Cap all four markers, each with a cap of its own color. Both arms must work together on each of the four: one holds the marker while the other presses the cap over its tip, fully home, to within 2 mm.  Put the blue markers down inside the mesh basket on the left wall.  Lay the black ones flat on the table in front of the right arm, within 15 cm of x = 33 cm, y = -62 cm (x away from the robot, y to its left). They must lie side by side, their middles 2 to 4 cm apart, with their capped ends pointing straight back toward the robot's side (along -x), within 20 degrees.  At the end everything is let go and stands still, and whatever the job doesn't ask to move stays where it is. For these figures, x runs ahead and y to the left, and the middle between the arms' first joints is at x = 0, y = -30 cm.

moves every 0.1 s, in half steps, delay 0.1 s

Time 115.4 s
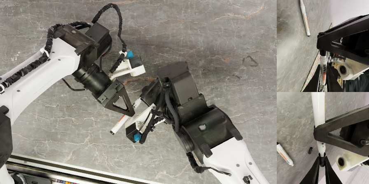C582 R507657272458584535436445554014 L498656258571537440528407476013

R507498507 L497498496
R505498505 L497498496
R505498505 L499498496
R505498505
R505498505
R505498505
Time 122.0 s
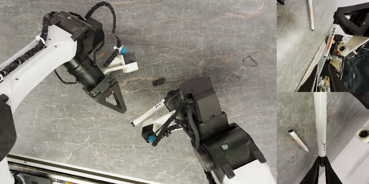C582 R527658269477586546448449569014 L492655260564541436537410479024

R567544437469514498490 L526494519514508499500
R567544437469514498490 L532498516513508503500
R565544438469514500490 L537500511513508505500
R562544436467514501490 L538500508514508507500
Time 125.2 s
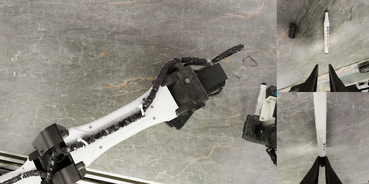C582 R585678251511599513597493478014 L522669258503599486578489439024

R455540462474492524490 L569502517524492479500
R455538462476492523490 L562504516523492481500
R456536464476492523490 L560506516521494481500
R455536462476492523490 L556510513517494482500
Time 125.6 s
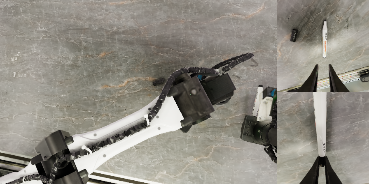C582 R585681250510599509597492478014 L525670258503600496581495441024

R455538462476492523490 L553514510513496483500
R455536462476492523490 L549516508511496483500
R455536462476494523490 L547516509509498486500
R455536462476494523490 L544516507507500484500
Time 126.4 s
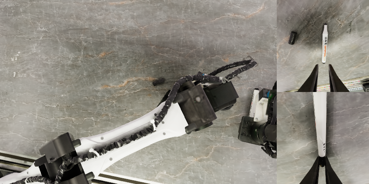C582 R584685248509600504597492478014 L527674259502600502582500443024

R457522468482492522490 L544494507504502481500
R457522468482492522490 L544492507504502481500
R461518471484494520490 L542492506505502483500
R464518473486496519490 L535492503503502485500
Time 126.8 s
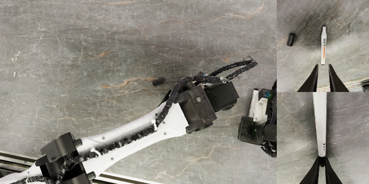C582 R584685248508600503597492479014 L529675259504600503582498443024

R464518473486496519490 L527492503502502487500
R464518473486496519490 L515494503500502492500
R464518473486496519490 L507496503
R464518473486496519490
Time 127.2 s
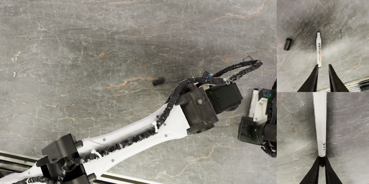C582 R584685248508600503597492479014 L532674260509600504582495443024

R464516473486496519490
R464518473486494519490 L496498501
R464518473486494519490 L496498501
R464518473486496519490 L496498501
R464518473486496519490 L496498501
R464518473486496519490 L496498501
R464518473486496519490 L496498501
R464518473486496519490
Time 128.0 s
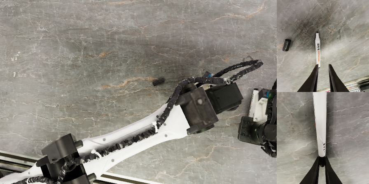C582 R584685248508600503597492479014 L533674260510599504581494442024

R464518473486496519490
R464518473486496519490
R464518473486496519490
R464518473486494519490
R464518473486494519490
R464518473486496519490
R464518473486496519490
R464518473486496519490
R464516473486496519514 L482520502497500507500
R464514473486496519500 L464542503497502513500
R464514473486496519500 L468538503496504511500
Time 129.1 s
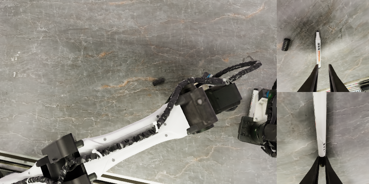C582 R585685248509600503597492479025 L530678258506600502581497442024

R462514473486494521493 L484516509
R464514473486494519500 L509486514505500493500
R464512473486496519500 L517476515506500491500
R470512473487496515504 L512496510503500495500
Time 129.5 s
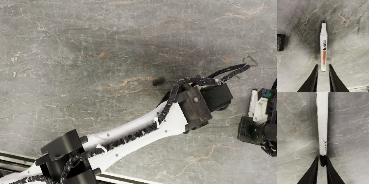C582 R584685248507600503598494479019 L527681259502600500581498441024

R470512473487496515505 L506516507500500500500
R470512473487496515500 L506524507500500502500
R472510475489496515500 L503532505499500504500
R474510475488496513500 L499538504497500507500
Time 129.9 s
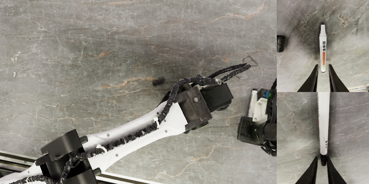C582 R583685248506600502598495479023 L528681259503600501580498441024

R475510477488496513500 L496546503498498509500
R477510478488496511500 L496550503498498509500
R477510478490496510500 L496550503498498509500
R479510478490496510500 L496550501496500509500
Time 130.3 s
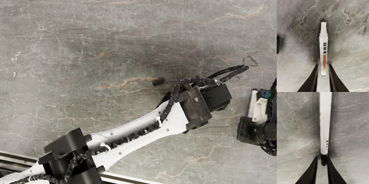C582 R583685247505600501598496479023 L527684258500600500580499440024

R479510478490496510500 L494552501496500511500
R479510478490496510500 L494550501496500509489
R479510478490496510500 L492554500496498511489
R479510478490496510500 L490556500496498511481
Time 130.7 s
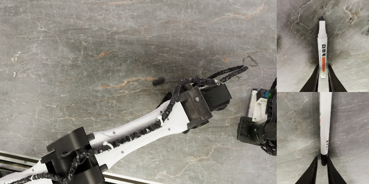C582 R583685247505600501598496479023 L528686258500600498580499440017

R479510478490496510500 L486558501497498513486
R479510478490496510500 L490544502498500511488
R479510478490496510500 L493530504499500506488
R480500482494496509500 L497502507502498502488
R481490488500496508500 L504472509505498495490
R481488488500496508500 L504468511507498493490
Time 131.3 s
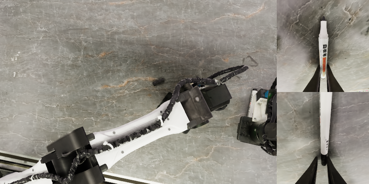C582 R583685247504600501598496479023 L528686258500600498580498440013

R484466499511496506500 L506440511506500489490
R491444514523496501500 L507414513507500482490
R495434524530496498500 L487412505495506485490
R497438527530496498500 L464422495483510489490
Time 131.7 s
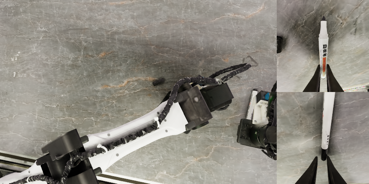C582 R581682247503600504598498479023 L529680259505600500580496440013

R496462519519462494506 L437446482469514496490
R494480511508426490506 L422468469457518501490
R495488507503386485500 L418476458451520498490
R495488505502358481500 L419472453449520492490
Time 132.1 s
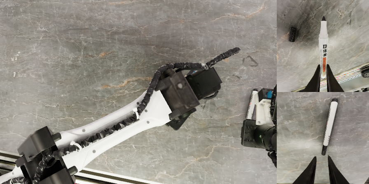C582 R581677248504599512600497497028 L520672258508599486577485438013

R495488507501342477500 L422466451450518484490
R495488507501334477500 L427460452450516476490
R495488507501340477500 L431458451451512469490
R496488509502350479500 L433460452452510465490
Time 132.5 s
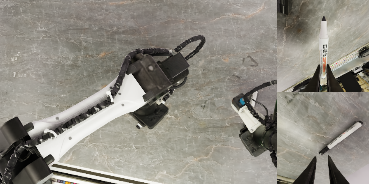C582 R581677249504599511570489570028 L504668252512591460571464439013

R474486522505386485500 L437462452454508463490
R454484534506420491500 L444462454457504460490
R456484536507452496500 L466468464468504466490
R461482541508470498500 L479470470476502470490
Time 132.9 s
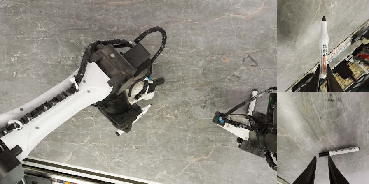C582 R576677250503599512532488594028 L493665248522580445565446447013

R467482539508480498500 L491472475482500473490
R465482538506482499500 L489476478483498477490
R466482534506484499500 L491478484486498480490
R475484530506490499500 L494480491488496482490
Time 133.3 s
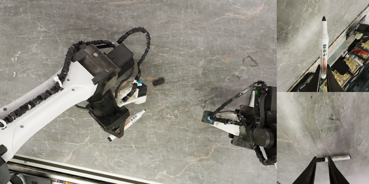C582 R570676254502599513521487597028 L490663245530574439559436451013

R481484524506492499500 L496484489489498484490
R482484522504492499500 L498484488489498486490
R482484524504494499500 L498484490489498488490
R484484524506494499500 L498484490489496488490
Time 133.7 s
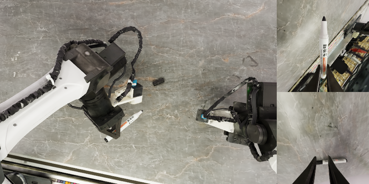C582 R567676256501599513516487598028 L488662244533570437556432453013

R484486522506494499500 L496484489489496488490
R490486518506496499500 L498484490490496490490
R493486518506498499500 L503484493492496491490
R497486517 L507486494493498493490
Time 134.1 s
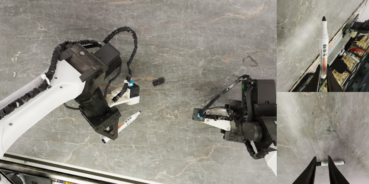C582 R565675257501599513514487598028 L487662244535568436555430455013

R499486515 L507486494493498493490
R499486515 L505486495493498493490
R497486515 L505486495493498495490
R498488513 L503488495493498495490
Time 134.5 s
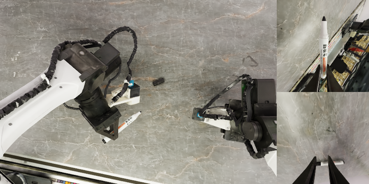C582 R565675258501599514513486598028 L487662243537568436553428455013

R500492508 L501490496493498497490
R501496504 L502492498
R500496502 L500496498
R500496502
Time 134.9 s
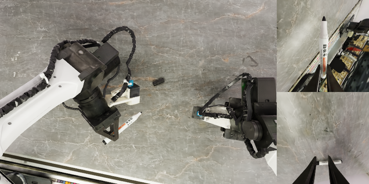C582 R565674259502599515513485598028 L487660243538565434553426458013

hold
hold
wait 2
R473494516500492502500 L487496497496496493490
R447492531500482500500 L471492490492492483490
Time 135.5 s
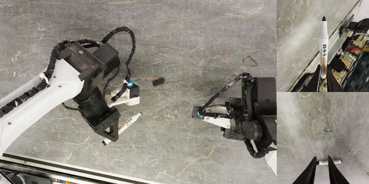C582 R564674259502599515513485598028 L487660243539564434552426458013

R425492544500476500500 L458490482489490478490
R446506525496482501500 L468492482492494481490
R453512518492484500500 L474490483493494477490
R449510521492482500500 L473490479492492473490
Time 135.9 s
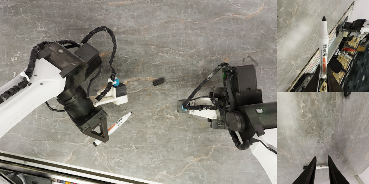C582 R554671266499598518502482598028 L481658242547558434549420464013

R432506534494476499500 L462490473488490472490
R445508521496480499500 L472490481493492477490
R447508519494480499500 L476488482495492476490
R447508521491480498500 L473488477495490475490
